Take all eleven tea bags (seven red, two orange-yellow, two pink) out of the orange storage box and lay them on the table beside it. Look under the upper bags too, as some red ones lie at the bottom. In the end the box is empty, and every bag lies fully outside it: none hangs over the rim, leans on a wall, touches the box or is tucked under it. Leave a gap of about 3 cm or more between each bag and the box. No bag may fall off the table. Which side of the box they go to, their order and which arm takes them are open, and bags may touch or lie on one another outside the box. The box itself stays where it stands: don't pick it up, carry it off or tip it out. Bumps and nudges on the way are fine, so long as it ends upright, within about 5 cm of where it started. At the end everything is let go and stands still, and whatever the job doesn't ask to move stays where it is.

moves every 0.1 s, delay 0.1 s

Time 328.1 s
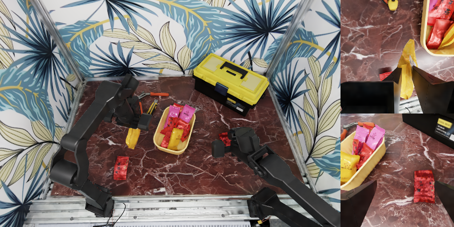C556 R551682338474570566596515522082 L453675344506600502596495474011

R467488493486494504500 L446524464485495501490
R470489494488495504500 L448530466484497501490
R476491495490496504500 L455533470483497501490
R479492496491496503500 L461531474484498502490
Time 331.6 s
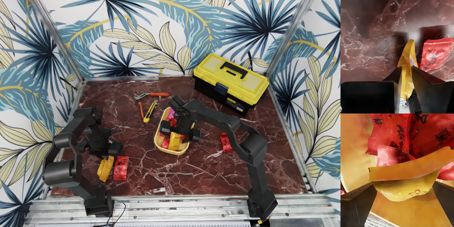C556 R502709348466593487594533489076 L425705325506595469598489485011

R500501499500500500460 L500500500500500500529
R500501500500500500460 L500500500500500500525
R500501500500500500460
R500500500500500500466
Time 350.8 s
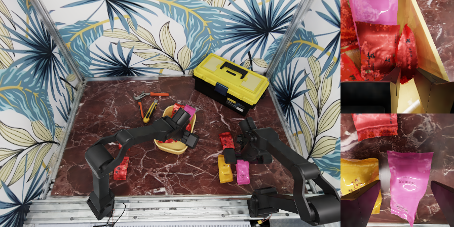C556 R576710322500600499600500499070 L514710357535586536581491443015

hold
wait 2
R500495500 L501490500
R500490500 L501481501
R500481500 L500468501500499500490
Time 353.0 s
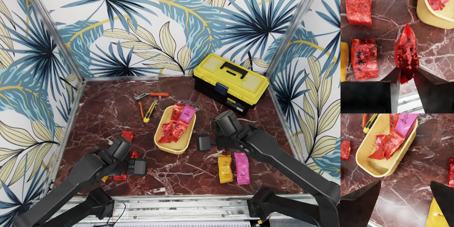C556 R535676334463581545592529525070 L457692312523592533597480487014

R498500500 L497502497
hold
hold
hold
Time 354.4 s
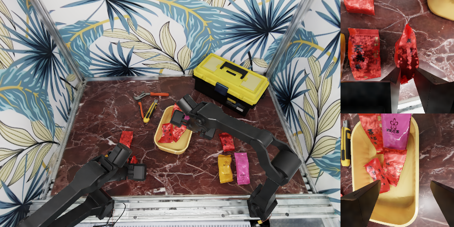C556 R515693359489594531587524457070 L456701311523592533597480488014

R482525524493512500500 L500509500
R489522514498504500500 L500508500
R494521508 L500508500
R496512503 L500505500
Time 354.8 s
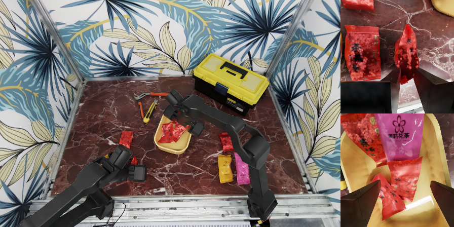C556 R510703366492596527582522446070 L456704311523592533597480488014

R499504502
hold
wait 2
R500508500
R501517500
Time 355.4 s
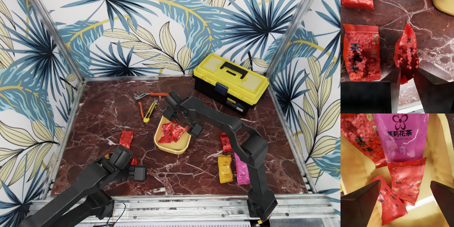C556 R510704366492596526582521446070 L457705311523592533597480488014

R500521502
R498520503
R498512502
R500505501
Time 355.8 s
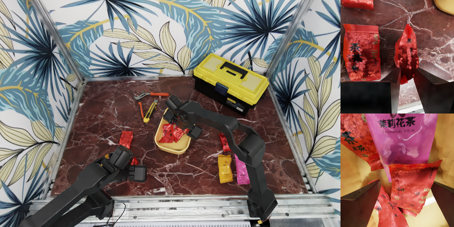C556 R510712367492596527582522447070 L456705311523592533597480488014

hold
hold
R500501500499500500460 L500500499500500500529
R500501500500500500460 L500499500500500499529
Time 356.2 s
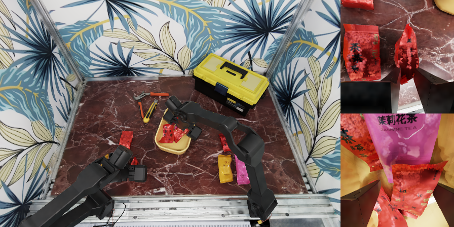C556 R510712367492596526582521446055 L457705311523592533597480488016

R500500500500500500460 L500500500500500499525
R500500500500500500464 L500500500500500500505
R500501500500500500466
R500501500500500500466
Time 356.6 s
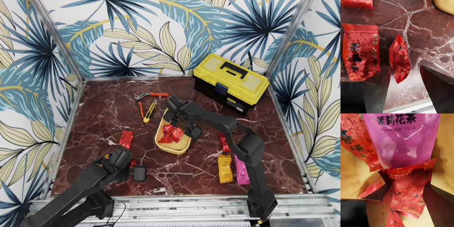C556 R510712367492596526582521446034 L457705311523592533597480488042

R500501500500500500466
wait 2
R505493505 L499497499
R508485510 L499493498
R511471514500499500490 L497488497
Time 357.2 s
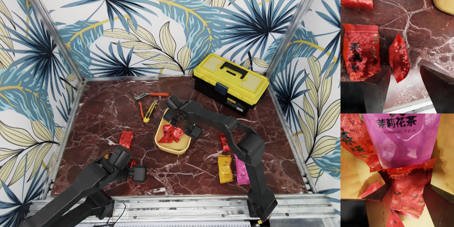C556 R511710369492596526582521446034 L456704311523592533597480488042

R510460512 L497485496
R517449504499497500490 L497481496
R524444497499496500490 L496480495
R541465480498492499490 L497477498501501500500
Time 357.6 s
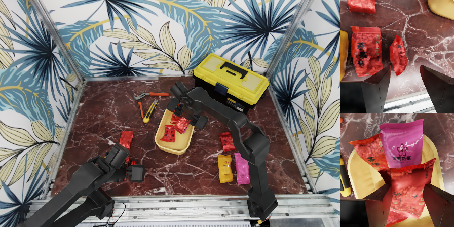C556 R518691371492597524584520449034 L455696309523592533597480488042

R554489466497487499490 L499475500502502500500
R561505459496486499490 L503472507503503500500
R562504459496488499490 L505472512503503501500
R561503459497488499490 L509475522507505501500
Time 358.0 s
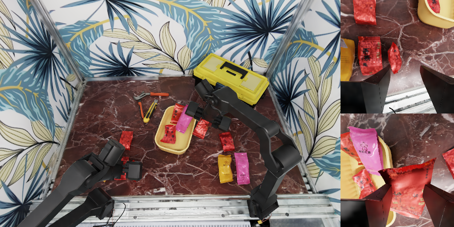C556 R541689357488598517591517463034 L456685312525590537597480484042

R562503458496488499490 L512479528509507501500
R561506458496487499490 L514485531509507501500
R561508459496487499490 L514487531509507501500
R560514459497490499490 L513491529508506500500
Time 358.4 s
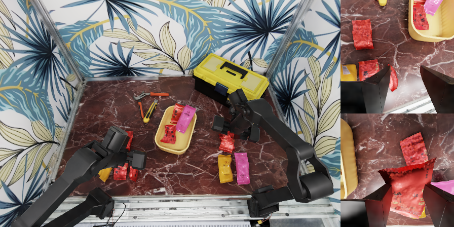C556 R566690340486599509597515479034 L461679323527586544595484473042

R560518460498492499490 L511492526507505500500
R554520464498494499490 L509495521505504500500
R548520467498493499490 L508495517504504501500
R535515476499495500490 L506497512503503501500
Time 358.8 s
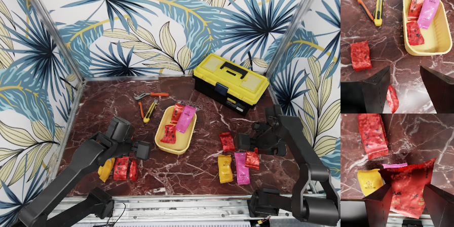C556 R588697325486599504598515488034 L465676332530582549593487466042

R525510483499496500490 L504497509502502500500
R511504493 L502499505
R503501498
hold
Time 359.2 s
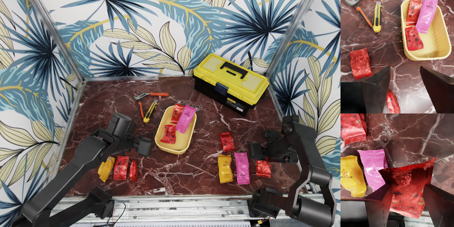C556 R594700321485599503598515492034 L466676335530581550592487464042

hold
hold
R501504500 L506505504498499502527
R500508500 L512509509496498503527
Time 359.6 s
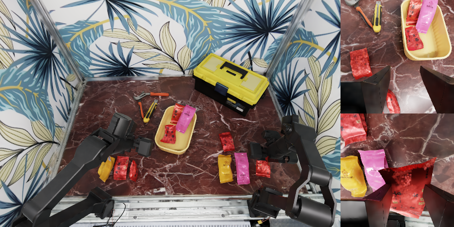C556 R594700321485599503598515492034 L467676335530582548592488463052

R500513500 L522517518491495505517
R500517501 L530523524487493506500
R500515500 L538529530484492508500
R500512501 L542533533481491510500
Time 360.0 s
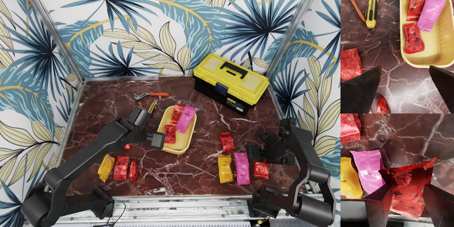C556 R594706321485599503598515492034 L478685344519591536596491473069

R501510501 L545534535480491511500
R501509500 L545533535481491511500
R500508500 L534531527485493508500
R500508500 L523529518489495505500
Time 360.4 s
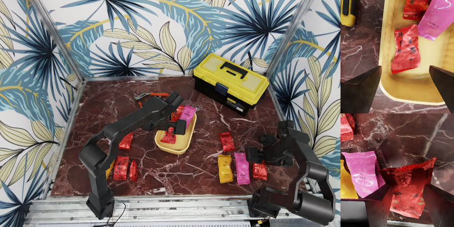C556 R594710321485599503598515492034 L495698357501599513599501487069

R500508500 L512525510495497502500
R500508500 L506522505
R500504500 L501513503
L500505501
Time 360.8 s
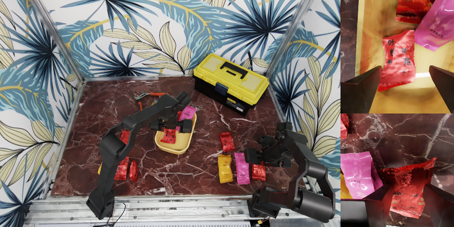C556 R594712321485599503598515492034 L498707359500600508599501489069

hold
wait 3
L498508503
L497515505
L498521503
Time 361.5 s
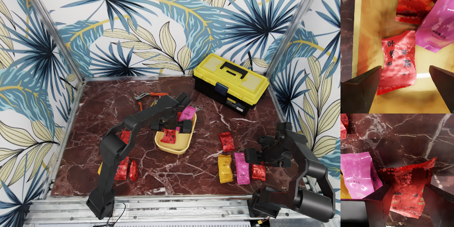C556 R594712321485599503598515492034 L498710361500600509599501489069

L500521502
L500513500
L499505500
hold
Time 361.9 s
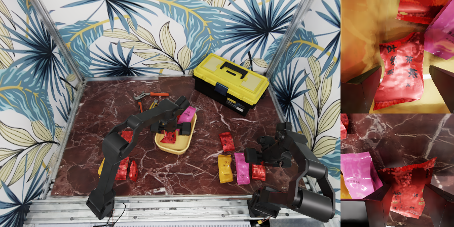C556 R594712321485599503598515492034 L497715361500600508599501489069

hold
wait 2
R500500500500501500540 L500500499500500501460
R500500500500500500540 L500500499500500501460
R500501499500500500537 L500500500500500500460
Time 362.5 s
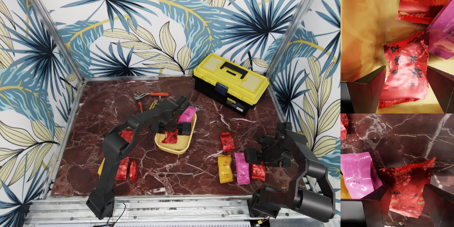C556 R594712321485599503598515491058 L497715361499600509599502489046

R500500500500500500516 L500501500500500500460
L500502500499500500460
L500501500500500500460
hold
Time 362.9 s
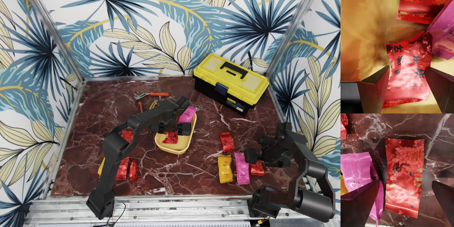C556 R594712321485599503598515491075 L497715361499600508599502489046

hold
hold
hold
R501492499 L500490500
R502483500 L499481499
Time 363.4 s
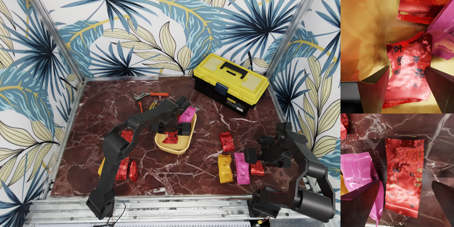C556 R594712321485599503598515491075 L497715361499600509599502489046

R501471499 L500468500
R499463499501499500500 L499461500
R485457503506497502500 L488454504
R472455505509495503500 L475451509
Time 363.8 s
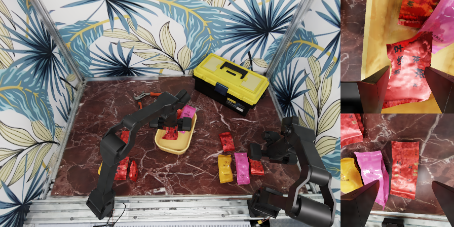C556 R593698321485599506599516493075 L496700361499600509599502489046

R454463511514494505500 L454470518501499500490
R442472513516493507500 L440490522
R435479514516493507500 L433503525500498500490
R434482515515493506500 L434502525500498499490
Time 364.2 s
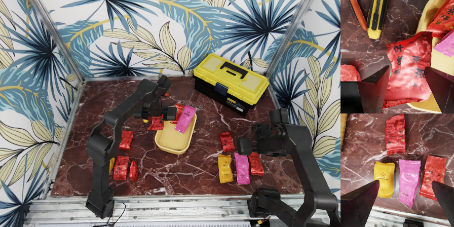C556 R571685326475594524597524507075 L474692370499600509600502491046

R434484514514494506500 L435505524501498500490
R435484514514494506500 L435508524
R442484513513495506500 L442511522
R448486512511495505500 L450512520
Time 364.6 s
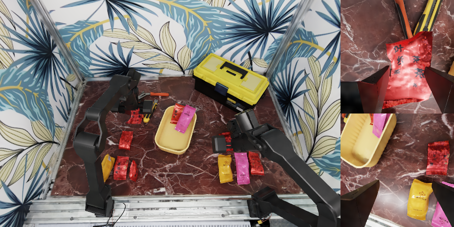C556 R546679332466585540594528519075 L448695379500600510600501493046

R463491508508497503500 L464510515501500500490
R475493505505498502500 L475508510
R489497503 L489504504
R496500502 L497502501
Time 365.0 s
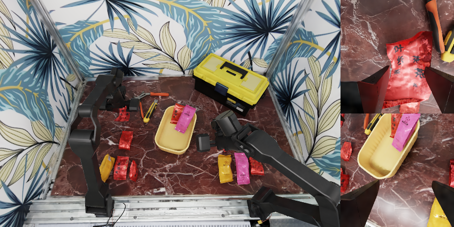C556 R534676335462581545592529525075 L437699383500599510600501494045

R500501500
hold
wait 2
R496504507498503498506 L501504500
R492509514496505497506 L500507500
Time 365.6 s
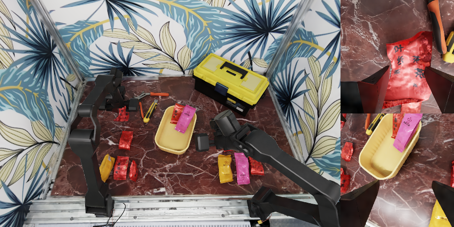C556 R534677335463582544593528525076 L437699384500599511600501494045

R485515527493510495500 L500514500
R480520537490513493500 L500517501
R474524547487516491500 L500516501
R471527551485518490500 L500513500
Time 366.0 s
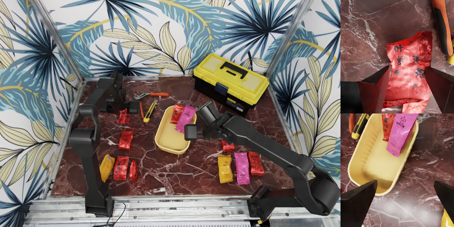C556 R527683347476589539597522508081 L437704384500599510600501494045

R470528553484519489500 L500510500
R470528553484519489500 L500509500
R477527541487515491500 L501508500
R484527528491511494500 L500508500
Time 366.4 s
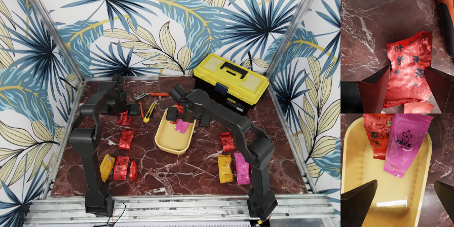C556 R515697369501598520597504477081 L437708384500599511600501493045

R492524515496505497500 L500508500
R497523508 L500508500
R499513503 L500505500
R500506500
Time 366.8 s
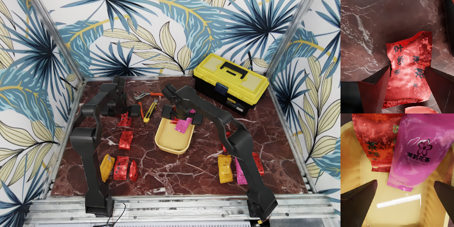C556 R513705372504598517596500473081 L437711384500599510600501493045

hold
hold
hold
hold
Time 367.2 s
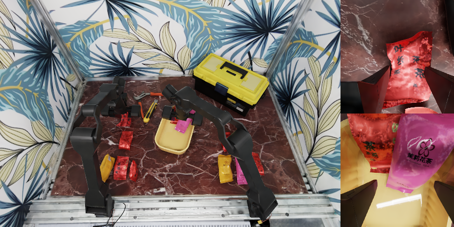C556 R513705372505598517596500473081 L438711384500599510600501493045

R501507500
R502515500
R502520500
R501519500
R501511501
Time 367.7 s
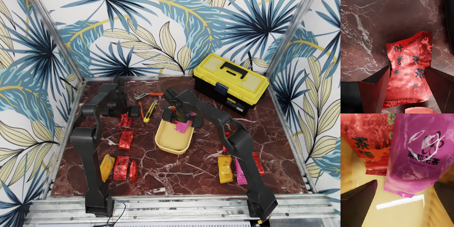C556 R513712372504598517596500473081 L438711384500599510600501493045

R501505499
hold
hold
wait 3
R500500500500500500460 L500499500500500500531
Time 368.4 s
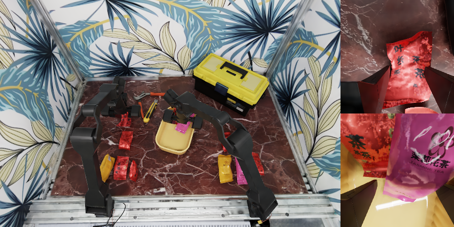C556 R513713372505598517596500473081 L438711384500599510600501493045

R500501501500500500460 L500500500500500500531
R499501500500500500460 L500499500500500500529
R500501500500500500460 L499500500500499500509
R500501500500500500460
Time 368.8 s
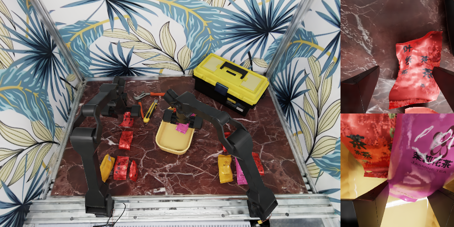C556 R513713372504598517596500473042 L438711384500599510600501493075

R500501500500500500460
R500501500500500500460
R500501501500500500460
hold
R501490502 L500494499
R501480504 L500487498
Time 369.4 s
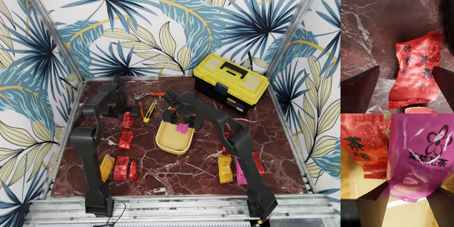C556 R513712373505598517596500473042 L438711383500599510600501494075

R501466505502499502490 L501477497
R502457505503499503490 L501470497
R507447502505498505490 L503464492503502498500
R514438498507497507490 L505461488506504497500
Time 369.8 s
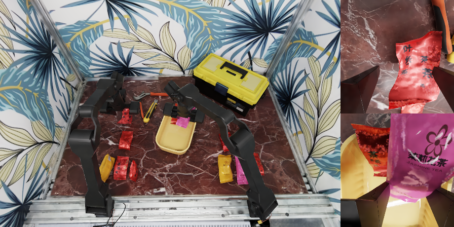C556 R515696374501598520597504475042 L438699382501599512600500494075

R538461486497492504490 L514465476507505496500
R558487474487487500490 L521468465508505496500
R568505469482486498490 L526477457511507494500
R567505467483487498490 L527482454515509493500
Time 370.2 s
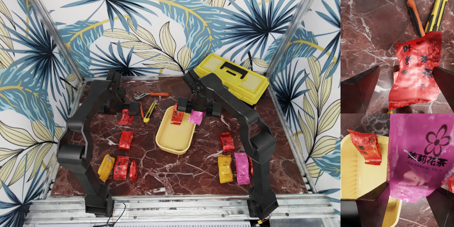C556 R535686367496600507599505488042 L445686369508597524599495485075

R566507468482486497490 L528487453515509493500
R567508468480484497490 L528487453513507494500
R566515469484487499490 L528487453511506494500
R565519470488491500490 L528487453511507494500
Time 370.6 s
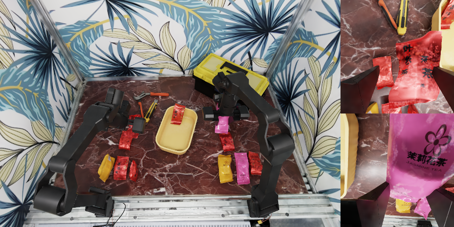C556 R562689354499598481600502507042 L457680350521589540596490473075

R557524475491493500490 L524489460510506495500
R551525478492494500490 L520492466508505496500
R537519482494495500490 L513493476506503497500
R525514488496496500490 L509495483504502497500
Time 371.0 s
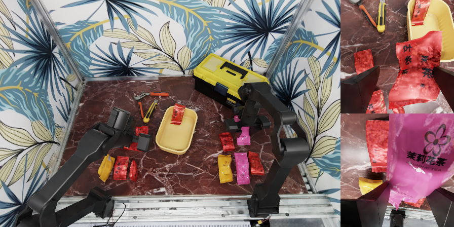C556 R583699345499595470599505513041 L465676336529582549593488464075

R512506495 L504499492
R503501499 L502500498
hold
hold
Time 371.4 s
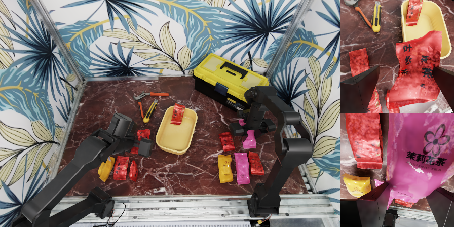C556 R585700344500595469599505516041 L466676334531581550592487464075

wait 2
R500504500 L494503507500498501500
R501508501 L490506514501497501500
R500514500 L481511527501495502500
R499517500 L475514536501493503500
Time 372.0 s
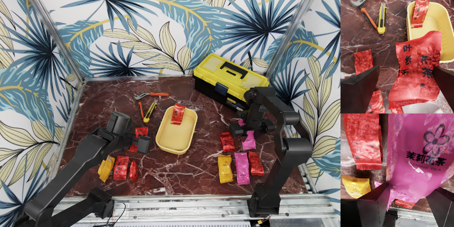C556 R585703344500595469599505516041 L462678340527581552594489468075

R500516500 L468518545502491503500
R501513500 L465521550502491503500
R500510499 L462522554502490503500
R500508500 L462522554502489504500
